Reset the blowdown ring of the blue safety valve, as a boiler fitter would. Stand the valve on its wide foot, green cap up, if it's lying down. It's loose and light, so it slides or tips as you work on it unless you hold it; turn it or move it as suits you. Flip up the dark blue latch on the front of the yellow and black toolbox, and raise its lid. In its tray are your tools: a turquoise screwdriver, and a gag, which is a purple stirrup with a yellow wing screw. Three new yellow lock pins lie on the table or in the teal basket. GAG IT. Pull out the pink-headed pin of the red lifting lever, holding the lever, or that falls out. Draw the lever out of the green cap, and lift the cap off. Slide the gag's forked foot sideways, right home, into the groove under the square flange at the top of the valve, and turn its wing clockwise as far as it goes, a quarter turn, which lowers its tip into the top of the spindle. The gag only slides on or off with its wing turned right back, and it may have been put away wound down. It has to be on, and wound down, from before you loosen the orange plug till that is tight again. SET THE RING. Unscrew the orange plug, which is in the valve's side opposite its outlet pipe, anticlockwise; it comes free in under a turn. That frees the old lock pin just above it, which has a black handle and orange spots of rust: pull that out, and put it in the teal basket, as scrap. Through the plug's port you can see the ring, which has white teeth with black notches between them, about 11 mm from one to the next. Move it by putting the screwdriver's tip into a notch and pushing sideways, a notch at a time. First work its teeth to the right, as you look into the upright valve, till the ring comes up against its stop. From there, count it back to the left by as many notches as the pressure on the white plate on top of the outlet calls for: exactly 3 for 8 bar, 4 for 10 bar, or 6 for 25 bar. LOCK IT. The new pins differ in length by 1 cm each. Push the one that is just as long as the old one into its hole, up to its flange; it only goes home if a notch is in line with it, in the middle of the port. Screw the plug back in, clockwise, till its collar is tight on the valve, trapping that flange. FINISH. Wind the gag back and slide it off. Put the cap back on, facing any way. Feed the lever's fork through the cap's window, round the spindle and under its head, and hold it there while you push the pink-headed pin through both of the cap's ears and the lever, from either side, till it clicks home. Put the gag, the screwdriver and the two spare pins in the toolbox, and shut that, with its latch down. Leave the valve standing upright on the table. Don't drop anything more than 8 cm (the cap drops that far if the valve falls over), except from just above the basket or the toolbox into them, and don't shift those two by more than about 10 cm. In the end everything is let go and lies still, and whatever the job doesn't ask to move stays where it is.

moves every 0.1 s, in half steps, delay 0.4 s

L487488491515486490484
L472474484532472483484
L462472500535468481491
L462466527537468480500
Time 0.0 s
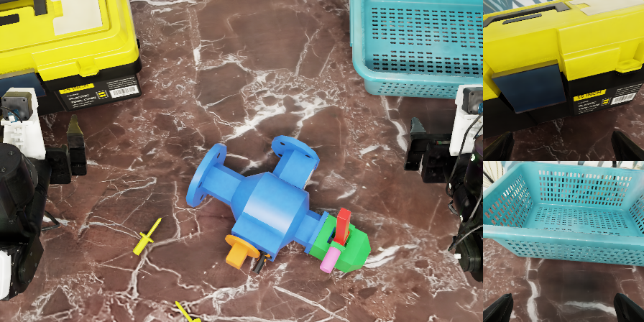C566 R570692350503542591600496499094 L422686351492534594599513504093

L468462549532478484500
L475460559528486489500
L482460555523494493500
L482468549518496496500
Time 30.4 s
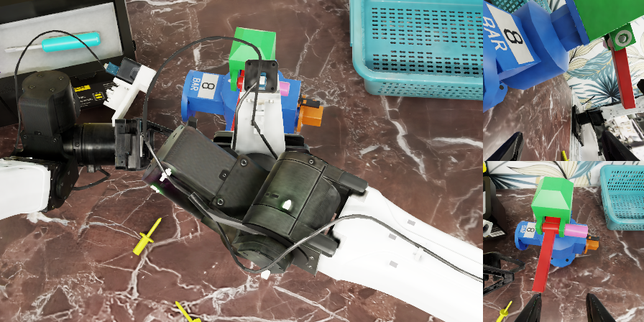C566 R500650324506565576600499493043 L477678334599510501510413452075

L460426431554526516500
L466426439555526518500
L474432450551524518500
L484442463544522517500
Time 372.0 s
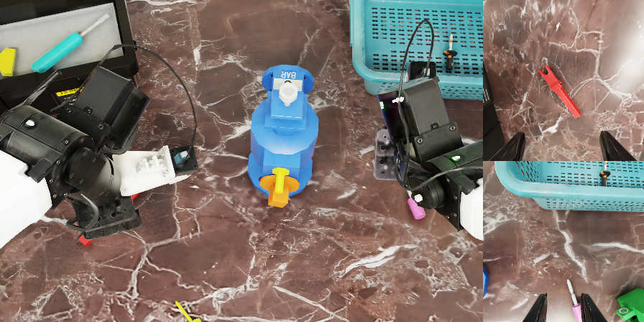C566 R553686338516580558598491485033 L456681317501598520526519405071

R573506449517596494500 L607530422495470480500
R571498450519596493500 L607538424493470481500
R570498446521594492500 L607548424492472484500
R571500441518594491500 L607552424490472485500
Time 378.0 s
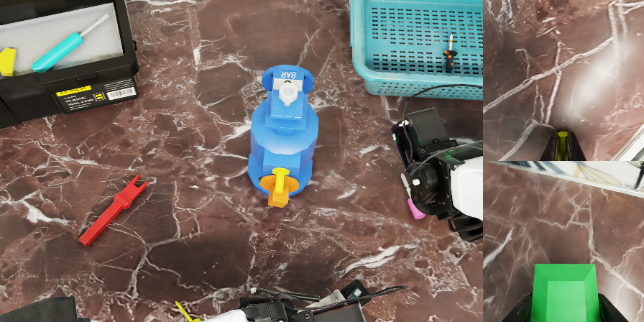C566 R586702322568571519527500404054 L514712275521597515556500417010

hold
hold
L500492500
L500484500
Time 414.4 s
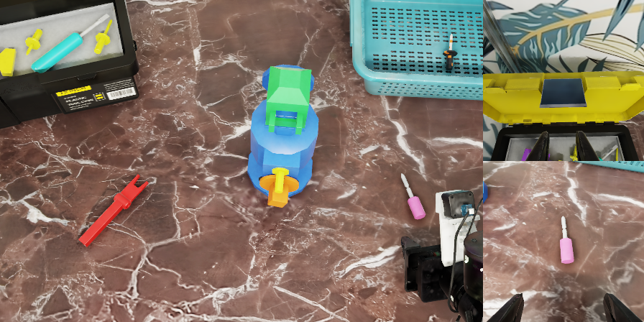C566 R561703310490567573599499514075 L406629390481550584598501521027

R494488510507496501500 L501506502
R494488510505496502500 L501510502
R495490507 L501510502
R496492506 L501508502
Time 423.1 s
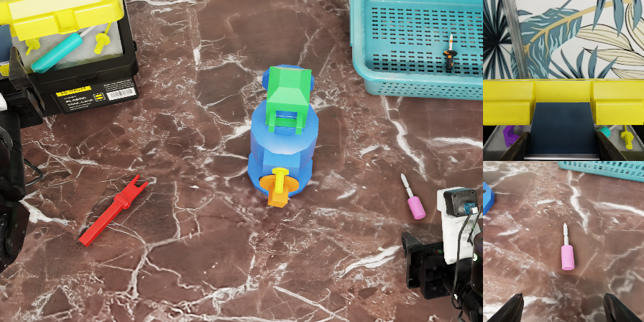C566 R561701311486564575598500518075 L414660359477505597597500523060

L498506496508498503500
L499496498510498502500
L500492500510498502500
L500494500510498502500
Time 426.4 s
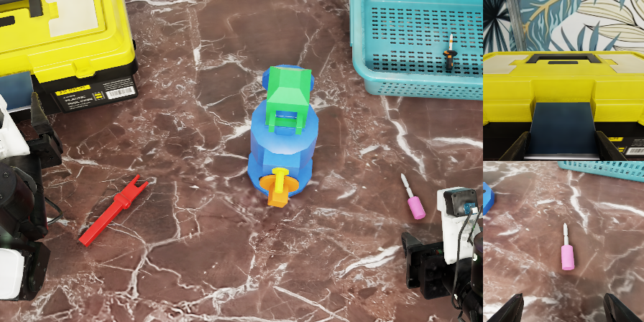C566 R561701311486564575598500518075 L414677353476505597597500524061

L510488506504506500500
L509486505484506494500
L506488504462506490500
L508484503443506483500
L508500498428504479500
L504544489407504478500
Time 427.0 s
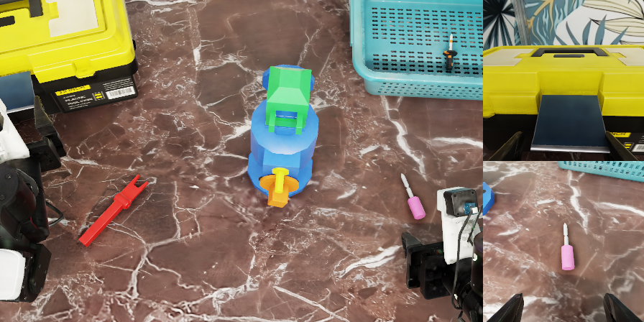C566 R561701311486564575598500518075 L413680352474508596596502526073

L503580474394502478500
L502582463391502477500
L503572456395502475500
L504566454396502477500
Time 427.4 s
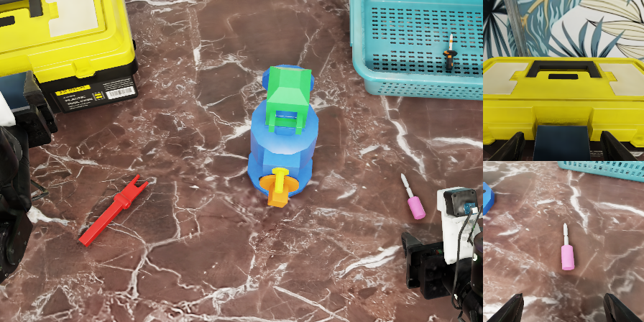C566 R561701311486564575598500518075 L414668356477524594597500524073

L505560446397500476500
L508550443399500475500
L509540440401498475500
L508532438424498481500
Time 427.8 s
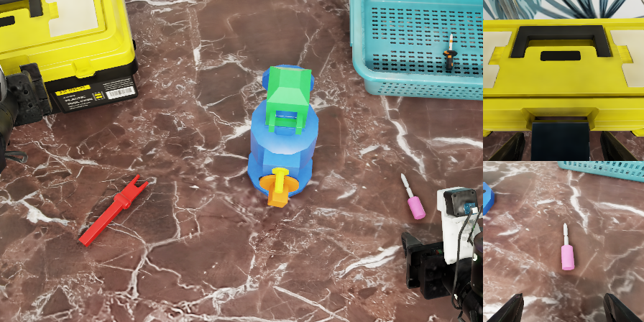C566 R561701311486564575598500518075 L414671359482564575597501523073

L507530437449498487500
L505530437467498492500
L503522452477498493500
L500514469485496496500
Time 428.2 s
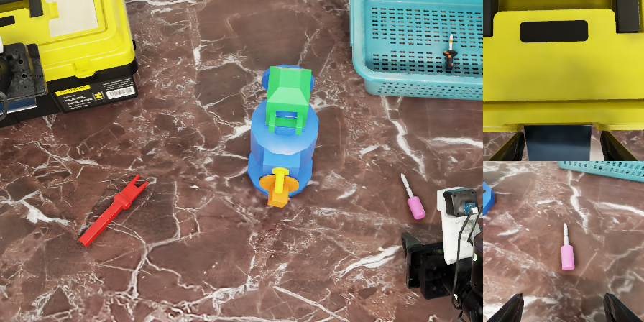C566 R561701311486564575598500518075 L414675359489590543598501522073

L500512478489496496500
L499510485492496497500
L498506492
L500504496
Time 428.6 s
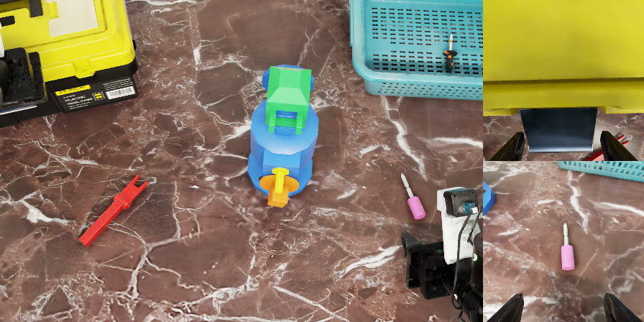C566 R561701311486564575598500518075 L415677354492595530598501521073

hold
hold
hold
L499500503500502500494
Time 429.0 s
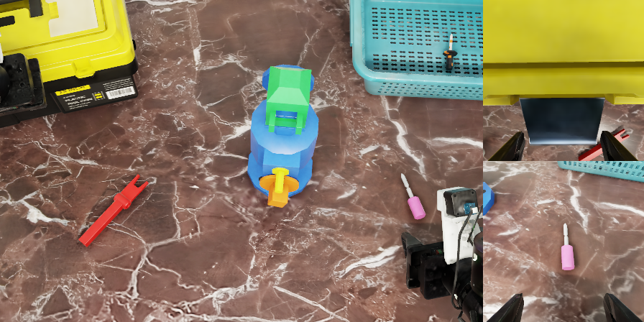C566 R561701311486564575598500518075 L415678351493596526597501523073

L499500503500502500494
L501500502501502502489
L499498503501500502489
L499496503503500501489
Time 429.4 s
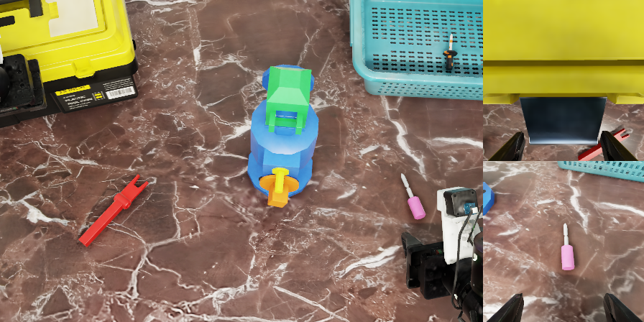C566 R561701311486564575598500518075 L415678351493597525597501523072

L501496502503502501489
L501496502502502499494
L501498502502500499494
L501496502502500499494
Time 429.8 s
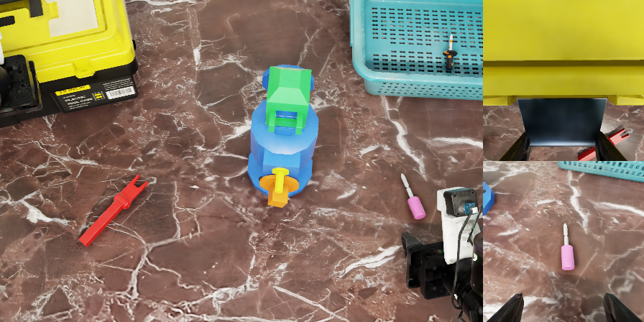C566 R561701311486564575598500518075 L415679351494597525597501523060

L499496503503500501504
hold
hold
hold
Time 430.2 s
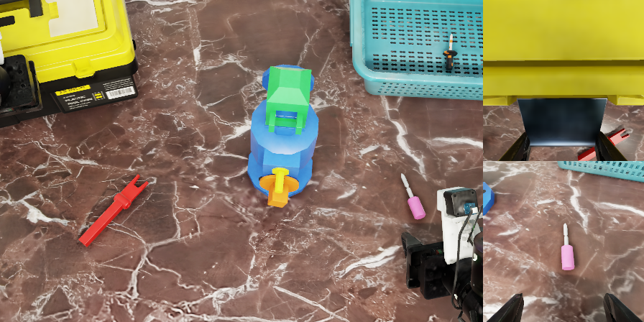C566 R561701311486564575598500518075 L415679351494597525597501523060

hold
L501502502512500503500
L500504504525500506500
L499506507533500508500
L497506508536500509500
L497506508536500509500
L498506510537500509500
L498504510537500509500
L499504512537500509500
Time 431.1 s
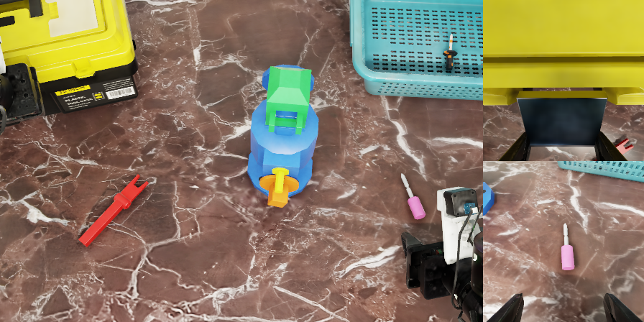C566 R561701311486564575598500518075 L415680352491592537597501523060

L497502512537498509500
L498502514537498509500
L496500515537498509500
L496500515538498510500
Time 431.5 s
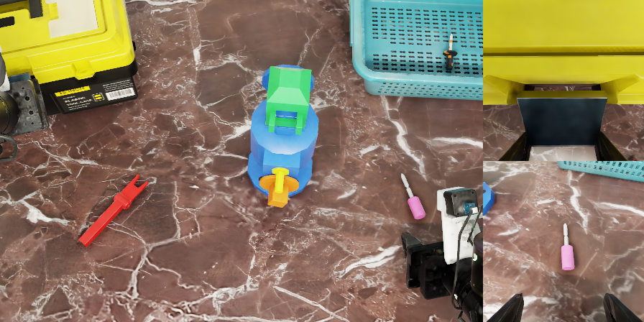C566 R561701311486564575598500518075 L414682352487583554597501522060

L496500515540498509500
L494498516540498509500
L494496516540498509500
L494496516540498509500
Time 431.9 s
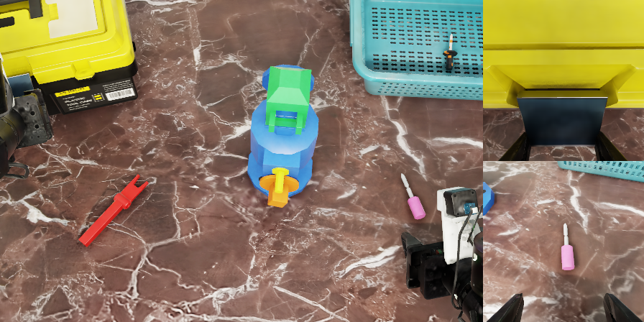C566 R561701311486564575598500518075 L414684354484570569597501522060

L495494518540496509500
L494494521543496510500
L495492522543496510500
L495492522545496509500
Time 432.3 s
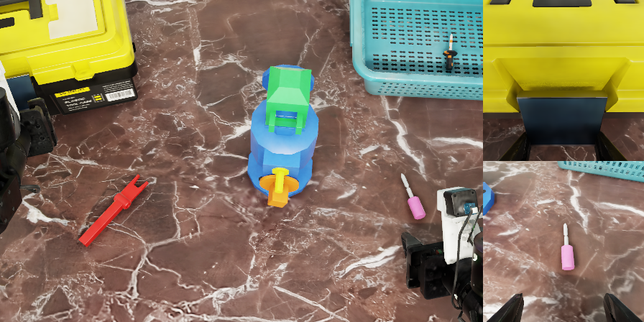C566 R561701311486564575598500518075 L414685355481555582598501522060

L494490521543496510500
L494490519543496510500
L495488518543498510500
L494488516543498510500
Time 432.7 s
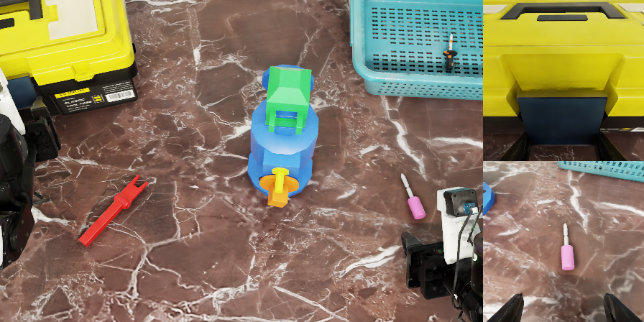C566 R561701311486564575598500518075 L413686357479537591598500522060

L496486511532498507500
L498486505521498506500
L501488502511498504500
L499488503508498503500
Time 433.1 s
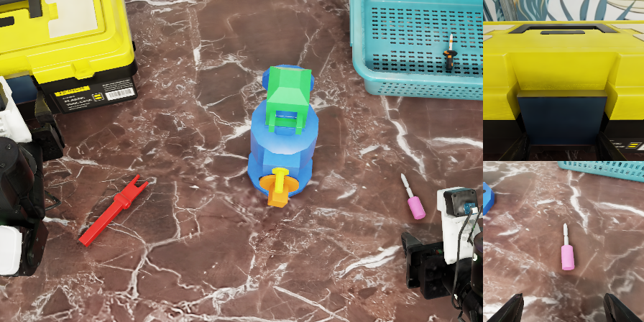C566 R561701311486564575598500518075 L413686360478517596597500523060

L499490503507498501500
L497490504507498501500
L499488503507498501500
L499490503505498502500
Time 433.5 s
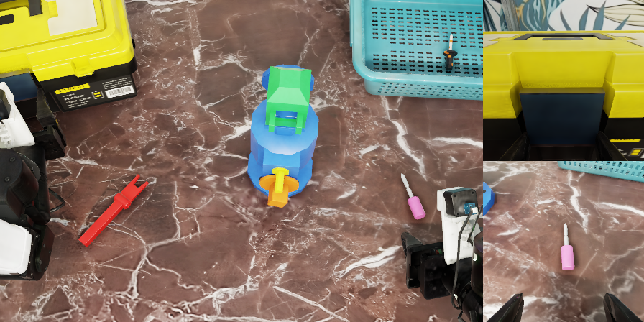C566 R561701311486564575598500518075 L413686360477509597597500523060

L496490502
L496490502
L498490501
L498490501
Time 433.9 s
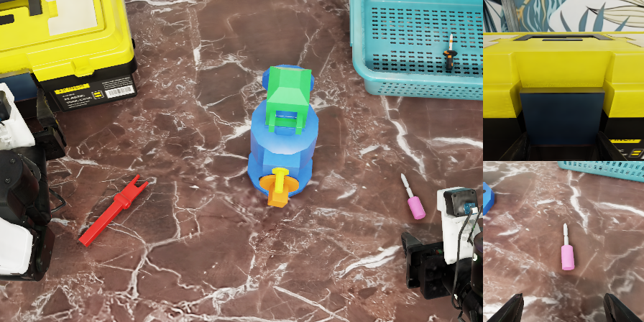C566 R561701311486564575598500518075 L413686360477508597597500523060

L498490501
L498490501
L496490502
L496490502
L496492502
L499492503
L499492503
L499492503
L498492501
L498492501
L499492503
L499492503
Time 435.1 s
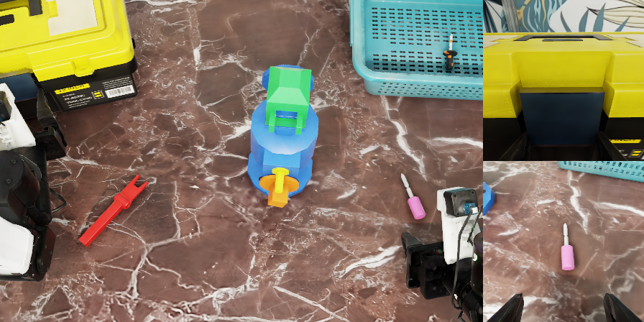C566 R561701311486564575598500518075 L413686360477507597597500523060

L499492503
L500498500503500501516
L500502500503500501516
L502506499501502497511
L508518498497506493500
L516512470496506491500
L525504441493508490500
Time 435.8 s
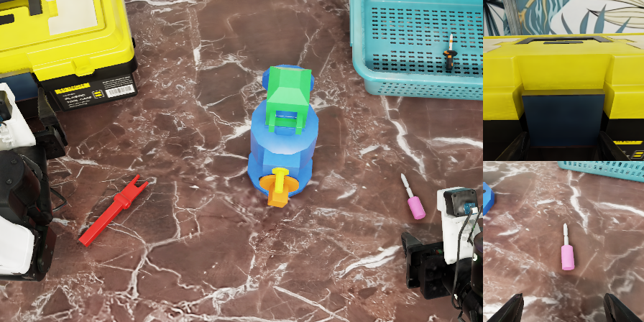C566 R561701311486564575598500518075 L412685360475505597597503525069

L529498417493508490500
L530488410493506490500
L525502441493508490500
L517524467488508490500
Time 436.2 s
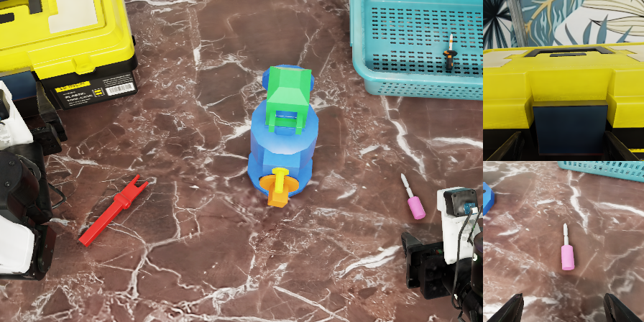C566 R561701311486564575598500518075 L412683359473502596596504527075

L526564461469526495500
L539590439451546499500
L554606414439564503500
L568620407429576505500
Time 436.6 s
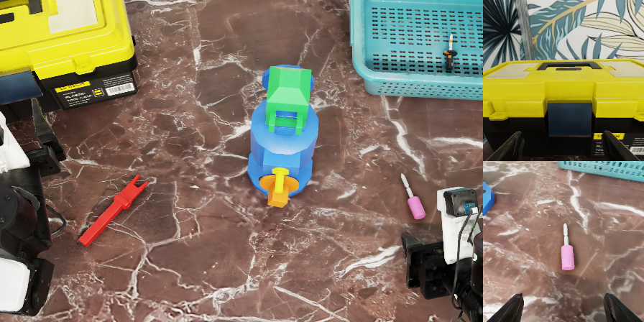C566 R561701311486564575598500518075 L414674349473496596596502527075

L583648400416586505500
L594670392407590505500
L597686380399592502500
L603700364392592501500
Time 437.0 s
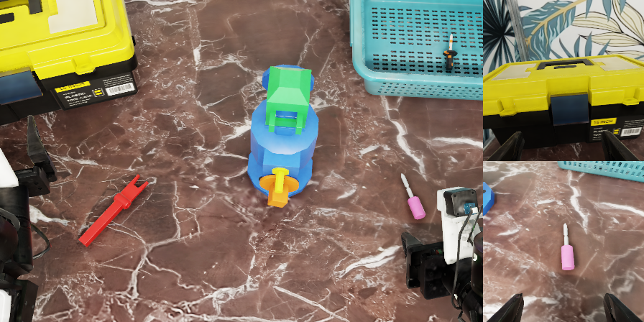C566 R561701311486564575598500518075 L414672341484500599598508516075

L601696351390592498500
L603674341393592494500
L588634364412572487500
L575602384430550479500
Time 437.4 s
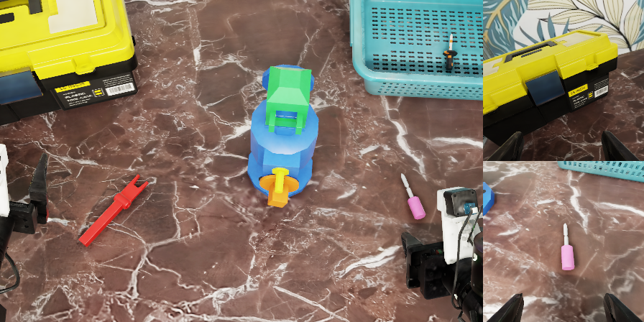C566 R561701311486564575598500518075 L420678332512520597596523483075

L560578404445530473500
L548562421455518471500
L540548436460510473500
L538542441464508471500
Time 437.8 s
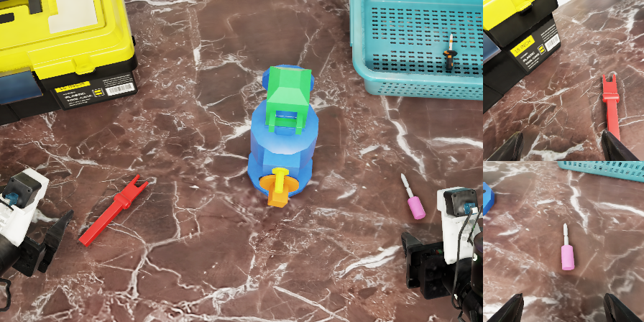C566 R561701311486564575598500518075 L427693321535552578582523447075

L535540443465506473500
L533536449467506474500
L527534454470504479500
L521530461474502484500
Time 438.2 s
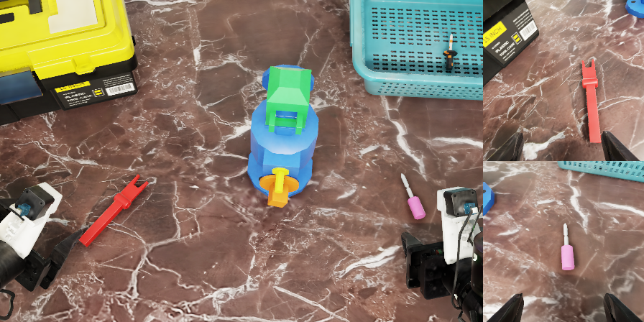C566 R561701311486564575598500518075 L429697317541558571577519440075

L514524469481500489500
L509518478486500494500
L505512487492500497500
L500504496
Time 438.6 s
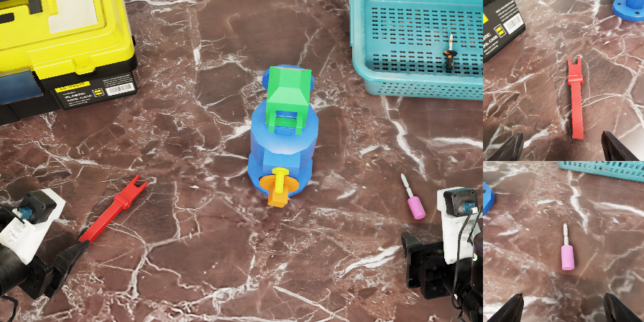C566 R561701311486564575598500518075 L432699314547560565577508437075

hold
hold
hold
R499514521500496500461 L511514517503500501460
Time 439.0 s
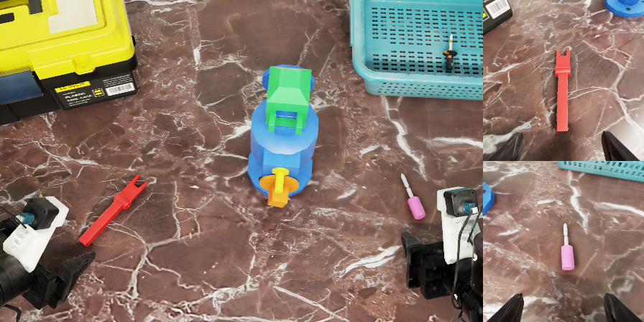C566 R561701311486564575598500518075 L434702310550562561577500437075

R500526538502494499461 L521524530505500502460
R499532547502492499478 L525528539505500502477
R494510543509490500500 L511514541509496505500
R490488547519490502500 L502498550516492506500
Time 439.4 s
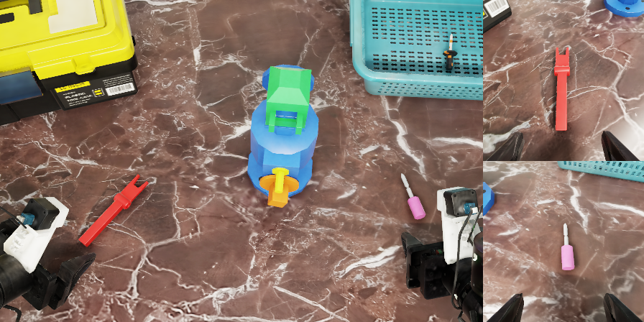C566 R561701311486564575598500518067 L434702310550562560577500437066

R489480550521492503500 L500496547516492506500
R490492543514494502500 L504502540512494506500
R491492536512496501500 L500502533511494504500
R492488533512496501500 L500500531511494504500
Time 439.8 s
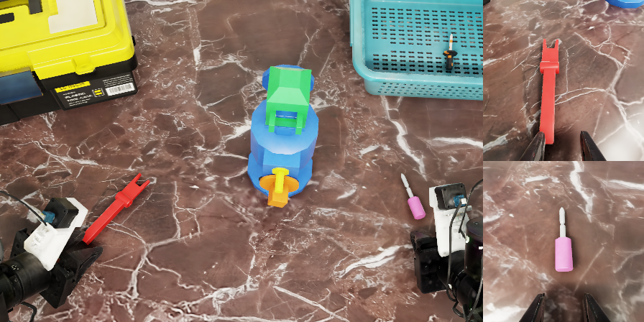C566 R562710314486570570598501519037 L438708311553564556575496435035

R492490530510496502500 L500498531511494504500
R493496526507496501500 L503500530509496505500
R493500523507498501500 L503502530509496505500
R494500521506498499500 L501500530509496505500
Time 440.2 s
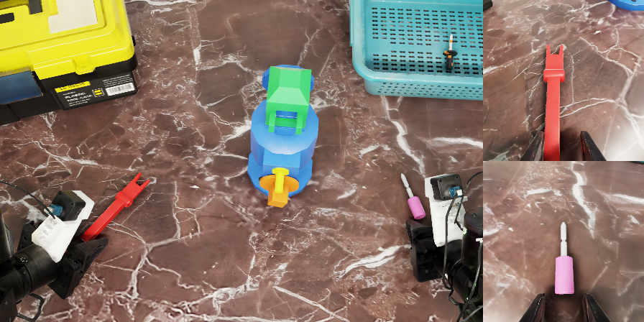C566 R561711319484568572598500521037 L440710315552563558576497435035

R494496516506498499500 L498494528511496504500
R494494512 L496494524509496505500
R497496508 L496494520507496505500
R498498505 L495494518507496505500
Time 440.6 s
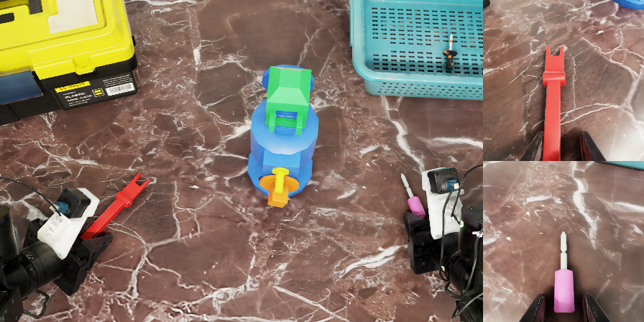C566 R560712322483566573598500522037 L441712316552563558576497435035

R500498504 L495494518506496504500
R500498504 L495494518506496504500
R500498504 L496494515506496504500
L497494512
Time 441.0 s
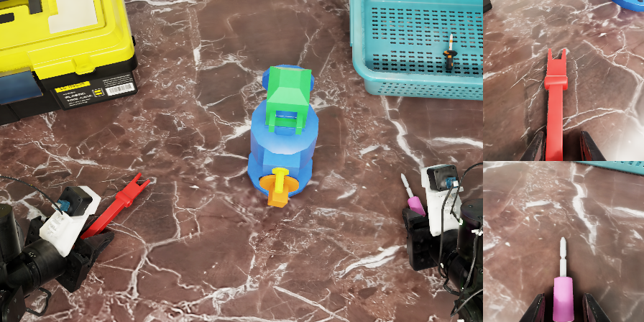C566 R560711323483565574598500522037 L441712317552562559576498435035

L498494510
L499494507
L500496504
hold
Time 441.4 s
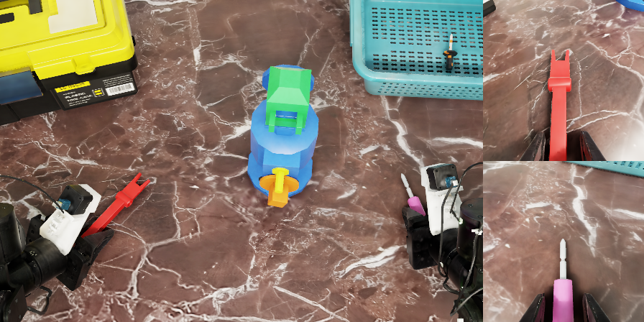C566 R560711323483565574598500522037 L441712318550562561577500436035

hold
hold
hold
R499500498498500501463 L501500497499502498465
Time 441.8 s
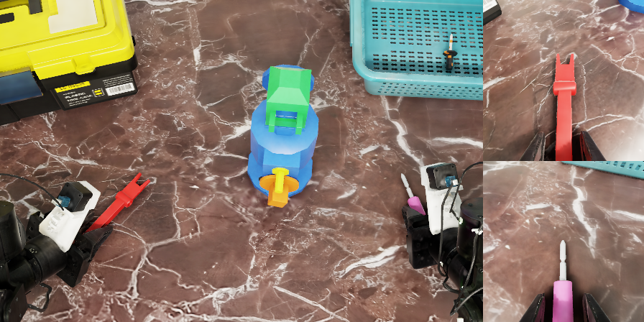C566 R560711324483564575598500522037 L441711320549561562578502437035

R499500498498500501463 L502500499499502498465
R499500498498500501484 L501500497499502498485
R501502497498500501486 L502500499499502498487
R501502497498500501486 L503502496497502499487
R501502497498500501486 L503502496497502499487
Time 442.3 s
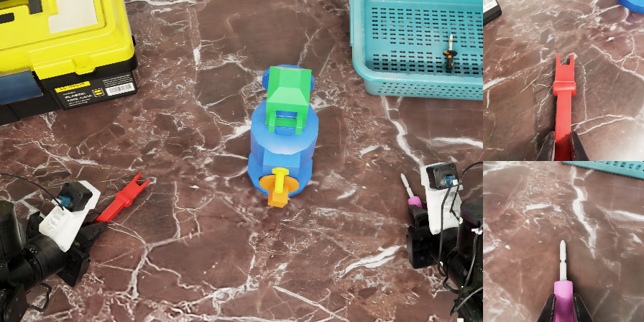C566 R560711324483564575598500522015 L441711320549561562578502437014

L503502496
L500502496
R499498498 L500498496
L501490497
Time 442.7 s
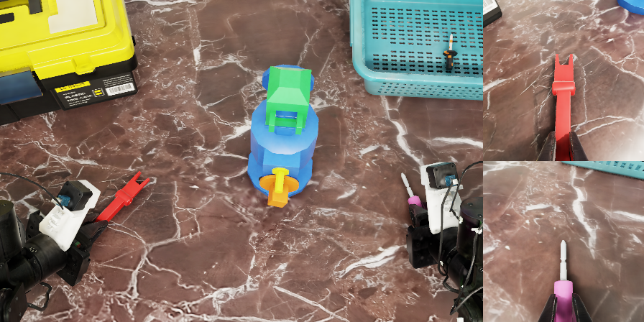C566 R560711324483565574598500522015 L441711320549561562578502437013

R495464498501496502490 L513458494501498502490
R493432499503490501490 L522426490503494501490
R479404503504466503490 L553410477503482501490
R469406500501444502490 L572422461494470501490
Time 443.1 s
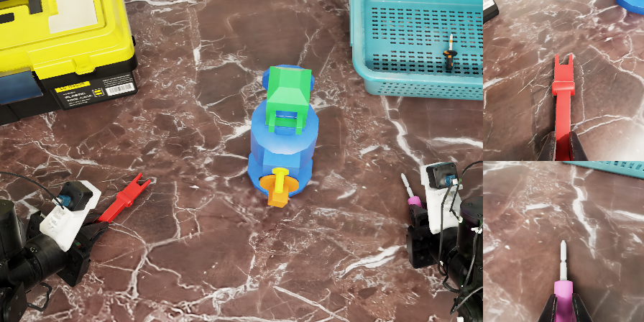C566 R560711324483565574597500522015 L441711319550562561577501436013

R458428487493428499490 L580446446482458500490
R446442475488416499490 L565456451479446502490
R437438471491408500490 L552450466484436503490
R436428473495406503490 L547442473489430505490
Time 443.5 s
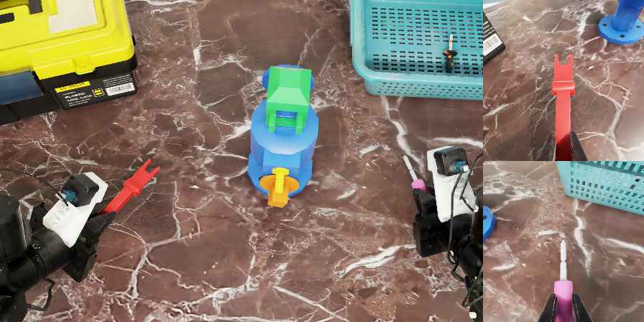C566 R559697327477559578596499529015 L450696318552556565575506434013

R435430471494406505490 L544434481496428506490
R437430466494406505490 L543432484499428507490
R440428463495406507490 L542428482503428505490
R442426459495408509490 L545424478505432506490
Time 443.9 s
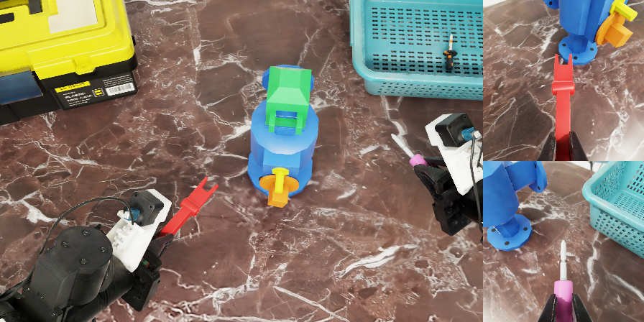C566 R554679330449559563576496565015 L473684305548561564580499440013

R450438456492420511490 L544424476507436505490
R454450451489430510490 L543424475510438506490
R458474449487452511490 L528434480512446510490
R456492455485470510490 L515444484512452512490
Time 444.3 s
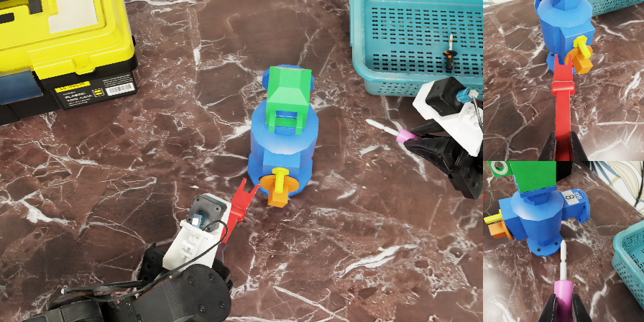C566 R547666332430559541546493589015 L489674299534564569590499457013

R443504461485484510490 L484468508513464514490
R434502479486492509490 L465482528513474514490
R450502489489496510490 L459492553513484514490
R471502492490502507490 L472490571514490511490
